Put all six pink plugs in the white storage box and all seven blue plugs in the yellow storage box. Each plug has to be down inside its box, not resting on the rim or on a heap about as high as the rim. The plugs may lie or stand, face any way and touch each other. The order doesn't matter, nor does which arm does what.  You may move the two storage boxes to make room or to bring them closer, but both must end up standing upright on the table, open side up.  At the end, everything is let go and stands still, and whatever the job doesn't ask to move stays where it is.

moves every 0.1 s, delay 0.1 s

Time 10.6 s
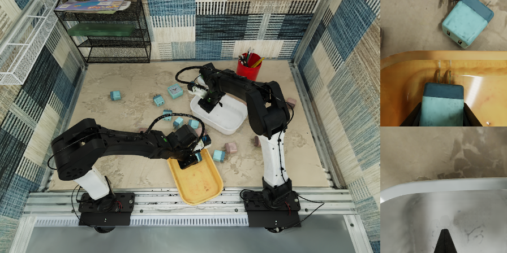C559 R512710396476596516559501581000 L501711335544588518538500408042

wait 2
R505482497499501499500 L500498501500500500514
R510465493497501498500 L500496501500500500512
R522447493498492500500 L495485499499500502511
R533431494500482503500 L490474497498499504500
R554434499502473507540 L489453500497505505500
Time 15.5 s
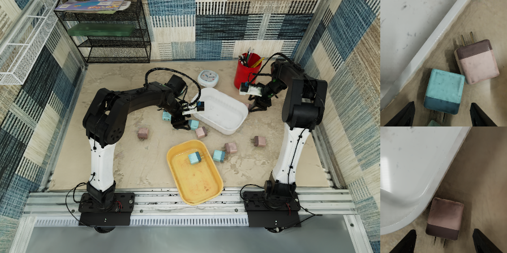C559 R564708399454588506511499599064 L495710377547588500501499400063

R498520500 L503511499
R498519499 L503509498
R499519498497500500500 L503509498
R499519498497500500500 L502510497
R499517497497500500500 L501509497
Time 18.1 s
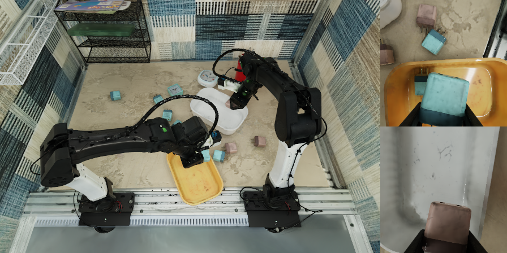C559 R542696387476597509553505585043 L505687322541590514532500405043

R497531512508505499490 L516550476502493493490
R499522514507503500490 L518541496503495493490
R500521511505502500490 L522534506503495494490
R500515507503501500490 L519522507503497494490
R500506507503501500490 L514515506503498494490
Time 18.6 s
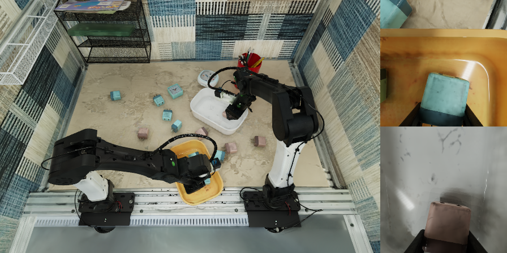C559 R541711385478597510556504582043 L507711312539591515537500407043

R500499509504501500490 L509506505503499495490
R500498508504501500490 L508499505503499496490
R500498507504501500490 L507497505502499497490
R500498507503501500490 L505497504502499498490
R500499505 L504497504502499498490
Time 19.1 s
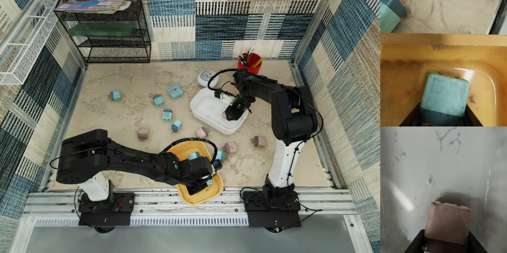C559 R541711387478597512557503582043 L508713312541590516537499407043

R501499503 L504496504502499498490
R501499502 L504497503
L503497503
L503497502
L502498501
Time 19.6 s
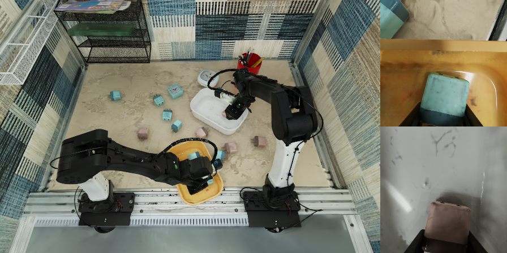C559 R541711388478597514557501582043 L509713313542589517538500407043

L501498501
L501498500
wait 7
L501497500500500499514
L501495500500500499512
L494482501500499502511
L487469502499498505500
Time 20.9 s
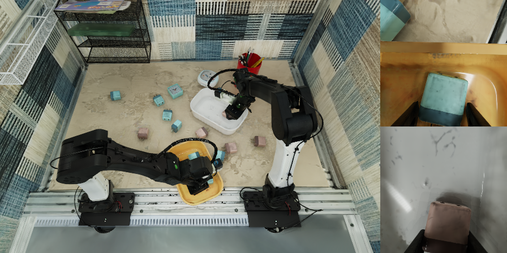C559 R541711388478597514557501582043 L509713313542589518538500408054

R499498500501500500514 L481448513499491505500
R499496500501500500512 L476436524499485504500
R501480492498499499511 L467441545499473503513
R503464485496499499500 L458452561499464503513
R500446470500486499500 L450476572498457505507
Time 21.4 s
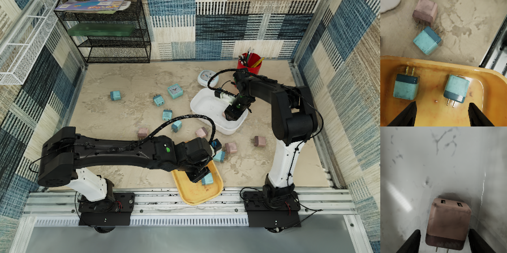C559 R541710386478597512557503582054 L507690322543587525553498415063

R497435460506474499500 L446492575496453506500
R495446437509458499507 L445503575496452506500
R494466417509448498507 L446510575496451505500
R493493411508446497505 L447514574496451505500
R490505420510448498500 L446514573497452504500
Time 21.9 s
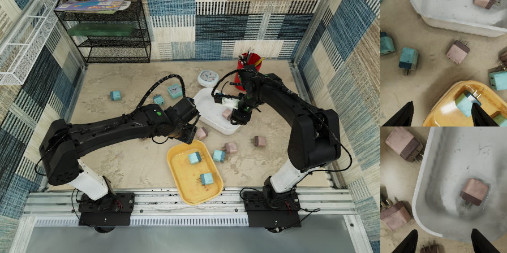C559 R541690363475596513517491598061 L488686358517589543595498468066

R492521442506462500500 L447512573498453504500
R495532460502475500500 L447511572498455504500
R496526482500487500500 L447512570498458504500
R494513495501492501500 L446514567498461505500
R493500505503495503500 L449515567498466504500
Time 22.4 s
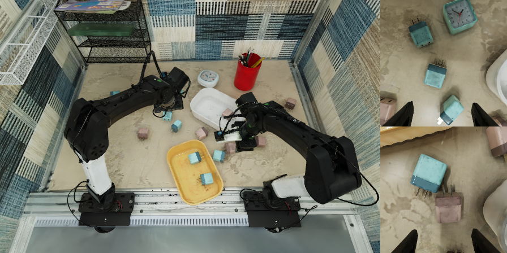C559 R540699345475597506486491599061 L472688388493589546598498520066

R494499504502497503500 L453515568499470503500
R495501501500497502500 L463528550498479503500
R497503500499498501500 L472540530496487504500
R497503499 L482537507494494505500
R498503499 L492524501496497504500
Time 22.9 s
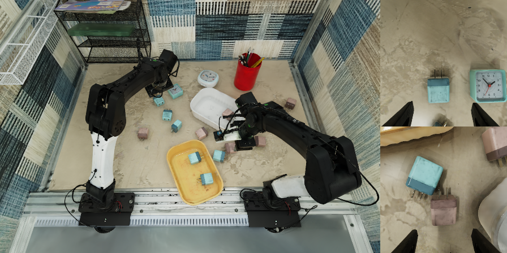C559 R539699346474596508484488598061 L459696412478588542586498550066

R498503499 L495510500498498502500
R498502499 L495505500
R498502498 L495505499498499502500
R498502498 L496505498498499503500
R498502498 L496505498498500503500
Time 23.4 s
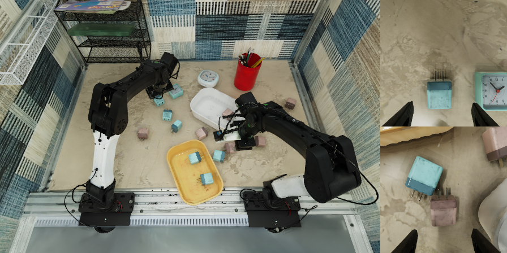C559 R539700346474596507484488598061 L458699413477588541586499551066

R498501499 L497505498498500502500
R499501499 L497505497
L498504497
L499502498
L499502498
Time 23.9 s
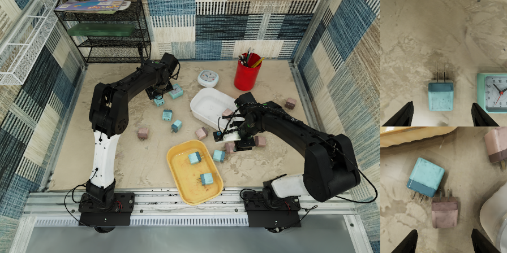C559 R539700346473596506483489598061 L458700412476589540586500552066

L499501499
hold
hold
R499513506502501500500 L501516500501499500500
R497525511504501501500 L502531500
R498533510502501501500 L501540498
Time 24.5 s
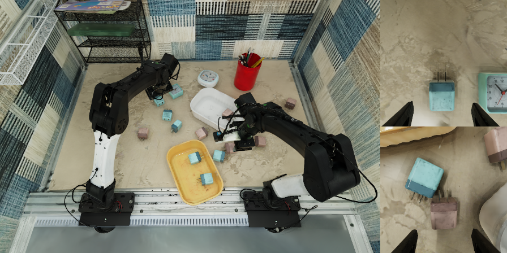C559 R539702346473596506483489598061 L457701412475589539586501552066

R499531509502501500500 L501541498500498500500
R499522508502501500500 L502527503
R499517506501501500500 L503516507503498498500
R500510505 L503507507504499498500
R500505504 L502503504503499498500
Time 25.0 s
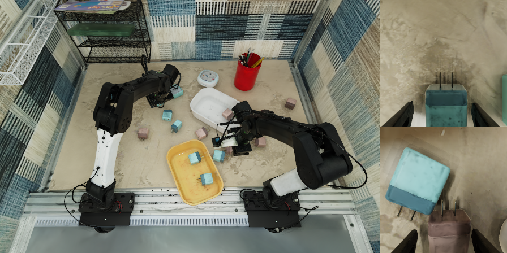C559 R538714347474596505483491598061 L457714411474589537585503552066

R501501503 L502503502
R501500502 L501503500
L501503500
R502501501 L501503500
L501502500
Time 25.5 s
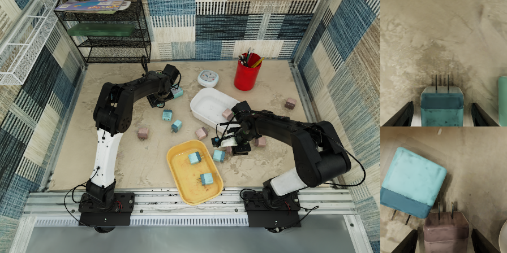C559 R538714347473596506483490598061 L457714412474589538585502553066

hold
hold
hold
hold
hold
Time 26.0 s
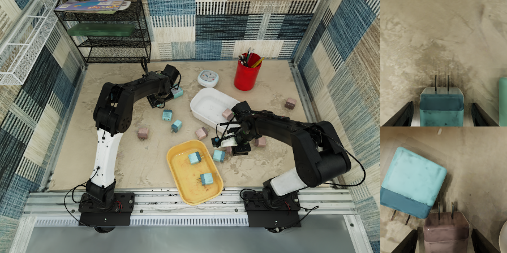C559 R538714347473596506483490598061 L457714412475589539585501553066

R500500500500500500460 L500500499500500500460
R501501500500500500460 L500501499500500500460
R503486493497502499460 L502482494498502501460
R505470486493504498460 L504464489497504501460
R504446492490515499460 L510449476495511502460
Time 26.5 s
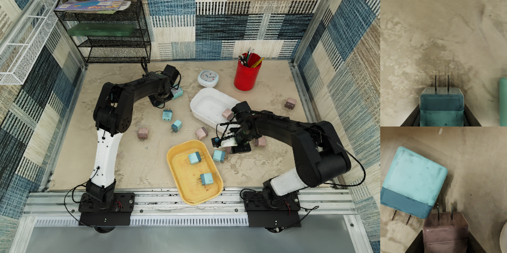C559 R539713345474597503484493598041 L457714411473589536585503553041

R501427502490525501460 L519435468496519501460
R496426522488536503490 L533430453497529501490
R494435532485543504490 L540437440496537501490
R489457551485544506490 L542457427493544504490
R484475564487544507490 L542473422491548505490
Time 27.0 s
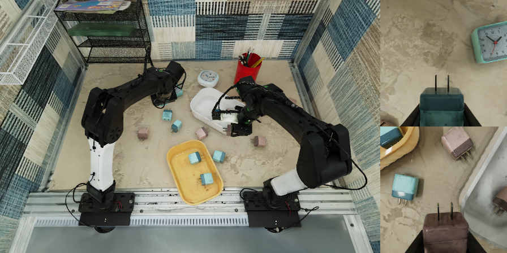C559 R537687360472596506523500597041 L468694393484590540597507523041

R485505561489537507490 L540481421491551507490
R486524555493531507490 L539482422491553506490
R491542530494520505490 L540480424494555505490
R494548514496512503490 L541480424495556504490
R494541504498506503490 L545483425498555502490
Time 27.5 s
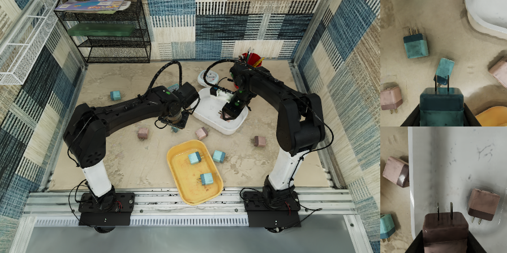C559 R534697376472596503553513584041 L482691364499593536592515464041

R494534500499503502490 L549487428499554500490
R493524503501501503490 L548501431500549499490
R494519502501501503490 L548512436501544497490
R495510503 L538524450501532497490
R495504503 L530530463500523497490
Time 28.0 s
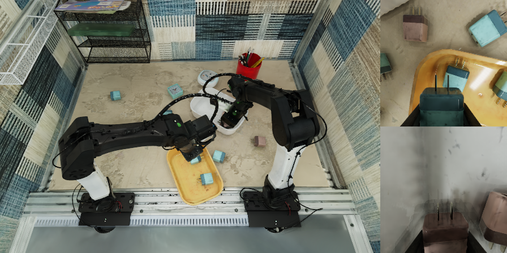C559 R535711374472596500556516581041 L499694335515595528551516416041

R495500503 L522529480500513497490
R496499502 L517530490500508497490
R496499501 L511525496500505498490
R496499501 L508520497500503498490
R497499501 L507510498500503497490
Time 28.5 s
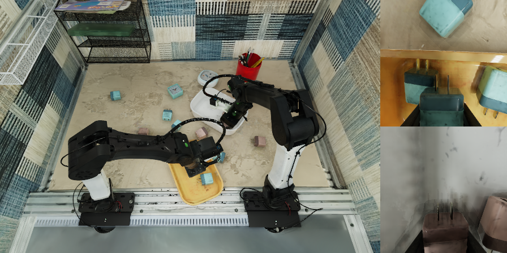C559 R534712374471596501557516581041 L503707327518595525539517409041

R498500501 L504507498
L500506497
L499505497498502502490
L499504497498502502490
L499504497498502502490
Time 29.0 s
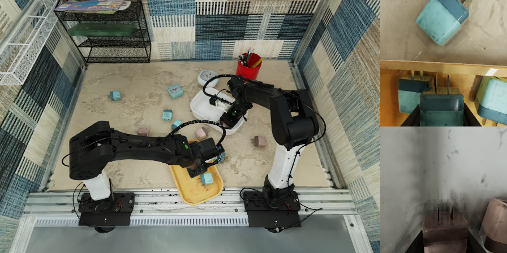C559 R533712374470595501557517581041 L504708327520594526539516409041

L498504497
L498502498
L500498499
L501496500
L501496500
